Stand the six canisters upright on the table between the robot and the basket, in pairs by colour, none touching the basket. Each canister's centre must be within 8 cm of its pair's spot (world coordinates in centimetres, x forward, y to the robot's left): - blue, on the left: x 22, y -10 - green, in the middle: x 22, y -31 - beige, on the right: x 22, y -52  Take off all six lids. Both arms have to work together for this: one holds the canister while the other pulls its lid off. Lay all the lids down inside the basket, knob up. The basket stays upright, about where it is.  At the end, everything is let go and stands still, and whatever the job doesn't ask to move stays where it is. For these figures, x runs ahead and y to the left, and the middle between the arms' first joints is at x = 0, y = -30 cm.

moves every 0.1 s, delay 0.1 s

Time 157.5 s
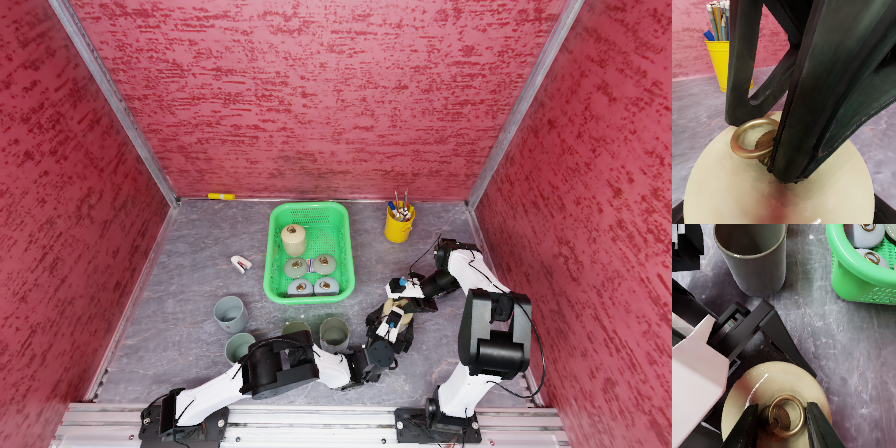C551 R546703341438577489483501599030 L549715343550511586586501450082

R509463504500506502490 L499500502
R513461506501510503490 L497502503
R515468507503511503490 L497500503
R514473507504510503490 L497500503
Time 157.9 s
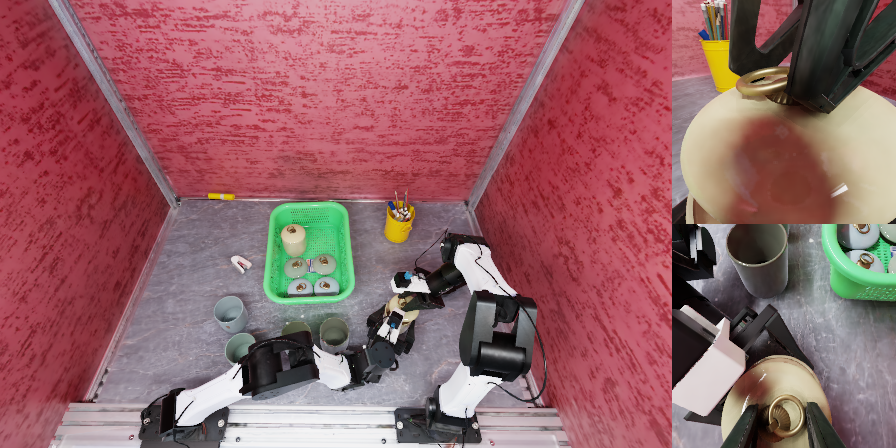C551 R549696341438578488487505599030 L550715342551512585586501449082

R512478509504509502490 L497500503
R511480510505509502490 L497500503
R510482511505508502490 L498500502
R508483511506508502490 L498500502
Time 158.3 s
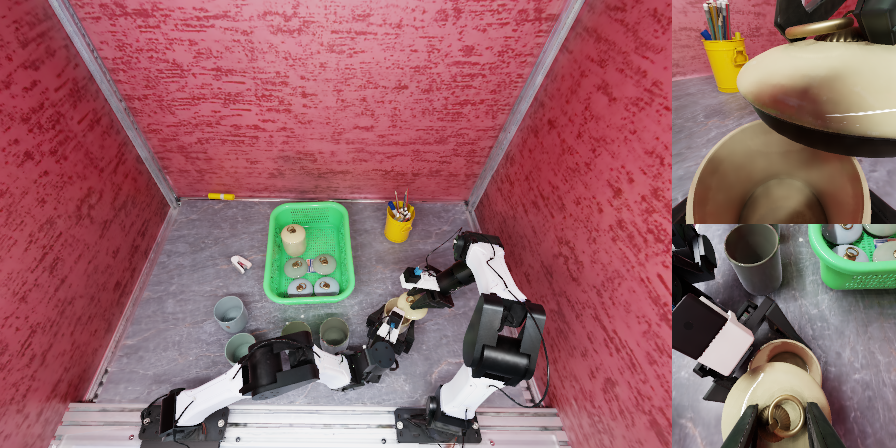C551 R554693341437577491494506600030 L549715342550512586586501450082

R508483511506508502490
R507483511506507502490
R507483512506507501490
R506483512506507501490
